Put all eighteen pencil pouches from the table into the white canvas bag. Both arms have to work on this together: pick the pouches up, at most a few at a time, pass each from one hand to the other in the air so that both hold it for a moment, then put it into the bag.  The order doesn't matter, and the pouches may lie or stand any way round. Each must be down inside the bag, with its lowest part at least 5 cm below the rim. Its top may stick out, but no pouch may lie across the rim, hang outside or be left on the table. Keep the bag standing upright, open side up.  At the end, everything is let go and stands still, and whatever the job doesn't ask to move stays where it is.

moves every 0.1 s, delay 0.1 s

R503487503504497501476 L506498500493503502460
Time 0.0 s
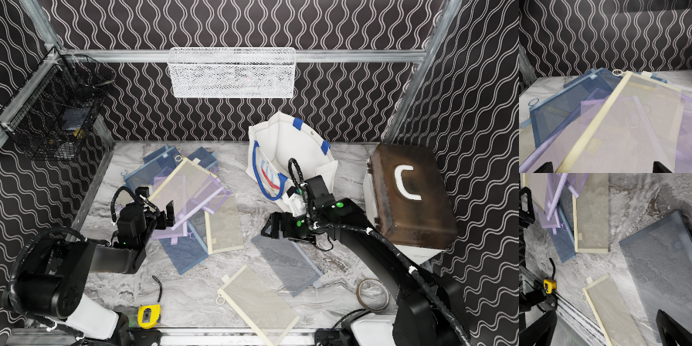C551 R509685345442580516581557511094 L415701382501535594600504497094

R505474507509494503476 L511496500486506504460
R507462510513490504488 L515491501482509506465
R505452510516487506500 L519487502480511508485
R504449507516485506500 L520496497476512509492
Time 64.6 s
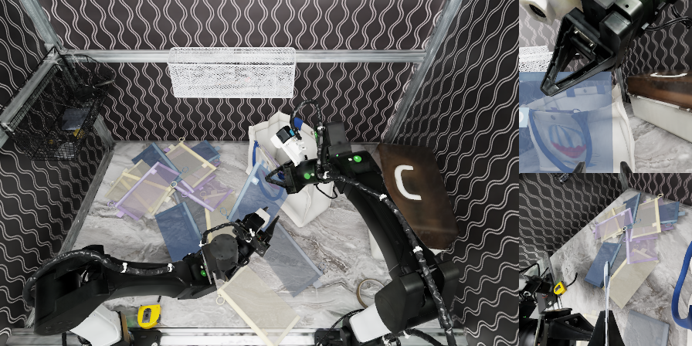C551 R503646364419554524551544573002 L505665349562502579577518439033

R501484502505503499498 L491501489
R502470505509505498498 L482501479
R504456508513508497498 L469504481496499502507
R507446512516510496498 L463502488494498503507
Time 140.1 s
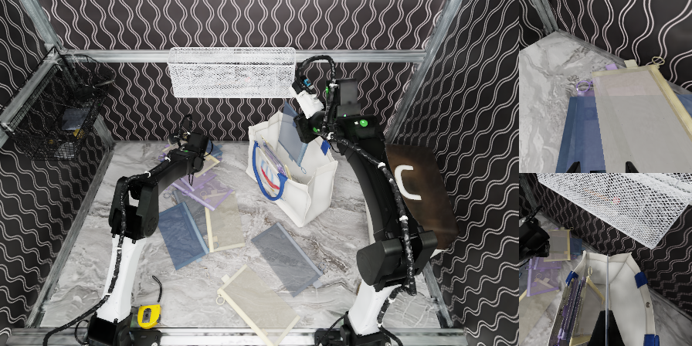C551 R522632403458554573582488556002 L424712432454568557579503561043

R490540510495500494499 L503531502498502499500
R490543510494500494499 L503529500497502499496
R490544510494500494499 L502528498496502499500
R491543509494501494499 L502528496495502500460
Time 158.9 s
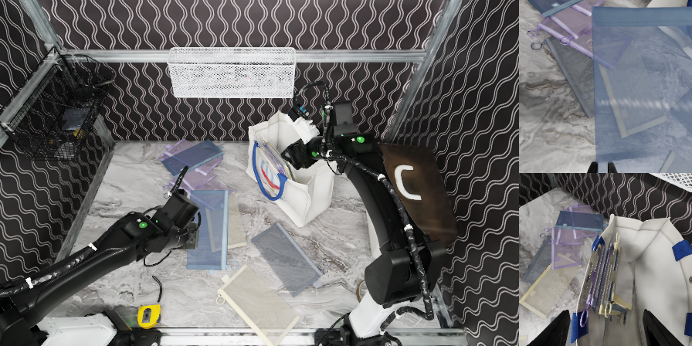C551 R520646389450565557576502565069 L450688347512586550599491491010

R492474444488490514500 L531467505527518499491
R493477444487489514500 L531466505527518499491
R493479444486488515500 L532464504527518498491
R492482443486488515500 L533462504527517498491
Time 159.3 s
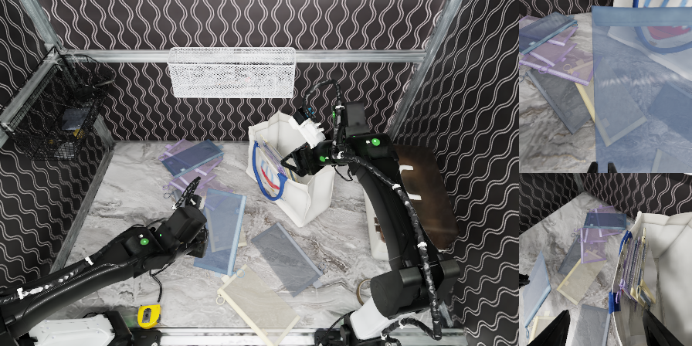C551 R518640376438563546569517570069 L458684345521576562596497471010

R492483442486488515500 L533461504528517497491
R491484440489490513500 L533460503528517497491
R492488440491492511500 L533458503527518496491
R492495443493493509500 L533458502526517496491
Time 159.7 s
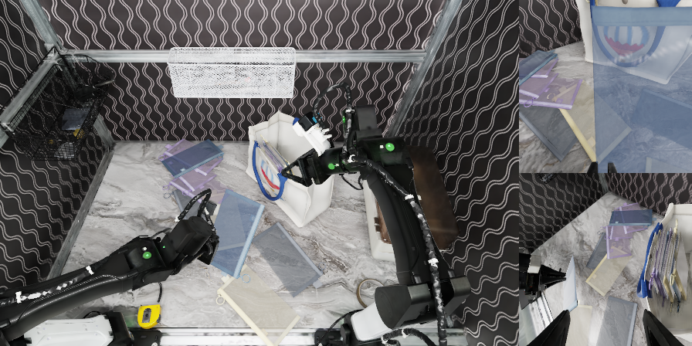C551 R517635363427559535561531573069 L467680344533564570588507453010

R494500450493495508500 L530459502524515495491
R493503459493495507500 L526462501522513495491
R493504472494496505500 L518467502517509494491
R494504476495496504500 L512472502513505494491
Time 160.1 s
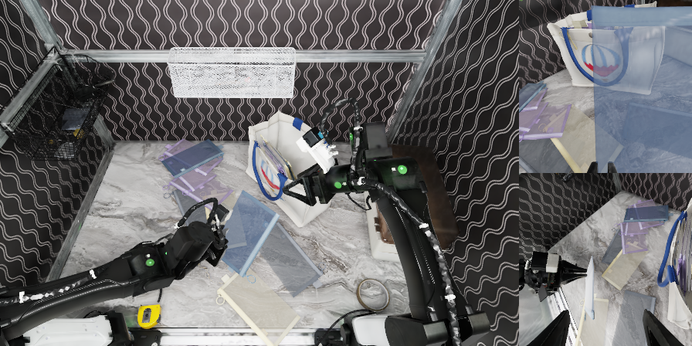C551 R516634351423556531557537574069 L475675343543553573580516442010

R494504478495497504500 L507475502510503494491
R495504477496497504500 L505478501508502494491
R495501478497497504500 L504480500507502494491
R495500481498497504500 L504480500506501494491
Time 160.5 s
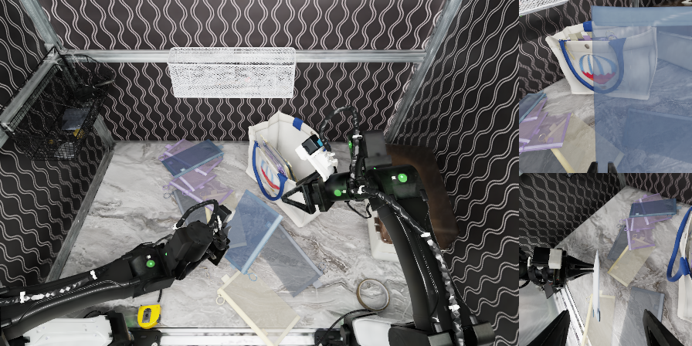C551 R516636346422556528555540573069 L476673344545549574578519440010

R495500482498497504500 L504482500505501494491
R495501483497497504500 L503485501504501495491
R495501483497496504500 L502491501502500497491
R496500486498497504500 L501497500
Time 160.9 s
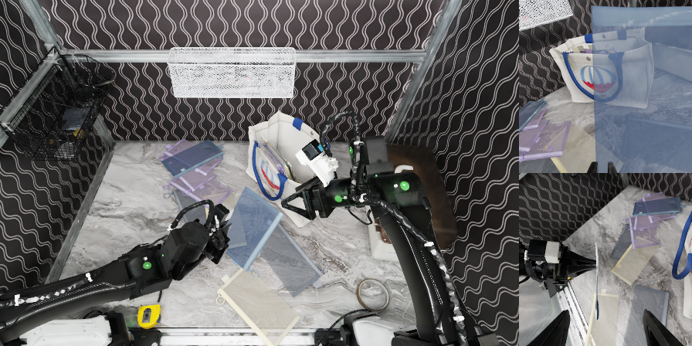C551 R515636343421555528554541573069 L477669344548543576578518440010

R496500488498497503500
R496500490498497503500
R496500491499497503500
R497500491499497503500
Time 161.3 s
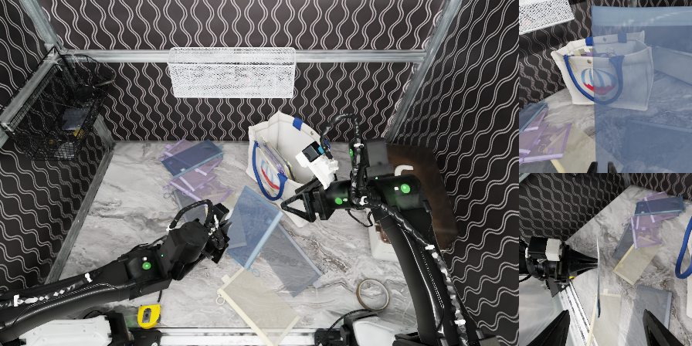C551 R515636342421555527554542573069 L477668344548542577578518440010

R497500491498497503500
R497499492499498502500
R498499494
R499500496
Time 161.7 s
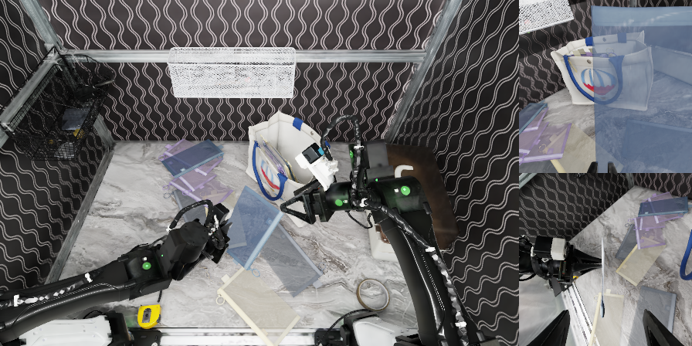C551 R514636341419553526552543574069 L477668344549542576578518440010

hold
hold
hold
hold
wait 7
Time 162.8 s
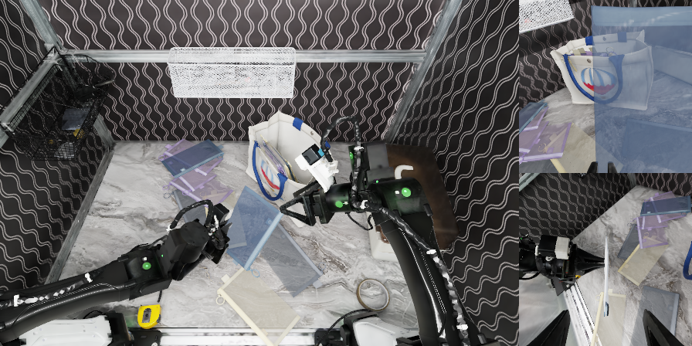C551 R514636340419553525551544574069 L477669344548543576578518440010

hold
R489508505
R477516508
R468521513
R467519519503503500500
R467514524505505501500
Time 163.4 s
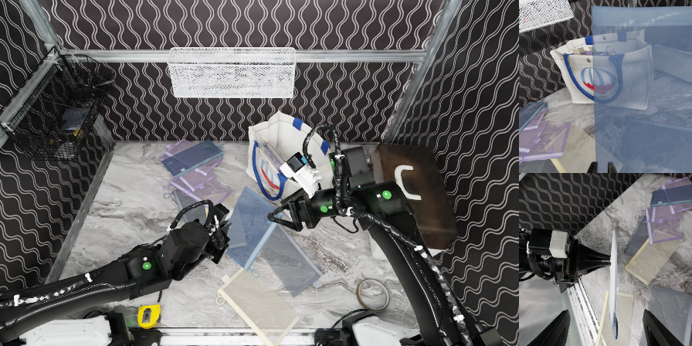C551 R506643339418555518548547574069 L477669344548543576578518440010

R466515527506506501500
R477508524506506501460
R489500520506506501460
R498493517506506501460
